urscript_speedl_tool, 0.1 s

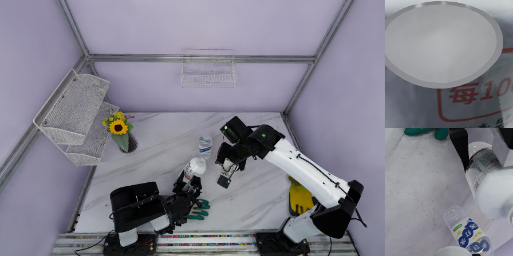R 118 634 350, -34 92 17, -87 -38 33, 29. L -2 757 361, 21 7 98, 91 35 -22, 63. Camera 882, 1 77 64, 100 -1 0

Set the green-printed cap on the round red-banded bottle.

speedl(in_tool([0.016, 0.023, -0.022, -0.08, 0.04, -0.11]), a=5) # right
rq_move(255) # right
speedl(in_tool([0.014, 0.019, -0.008, -0.04, 0.04, 0.14]), a=5) # left
rq_move(194) # left
